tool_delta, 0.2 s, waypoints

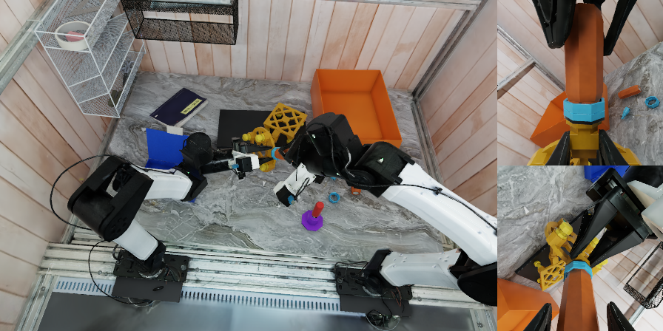R 108 619 405, -46 69 56, -70 -67 25, 48. L 59 676 450, 98 -3 18, 15 67 -73, 22. Camera 894, 1 85 52, 100 -1 0

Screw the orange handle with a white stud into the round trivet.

R500499500500501557499 L500501501500500500478
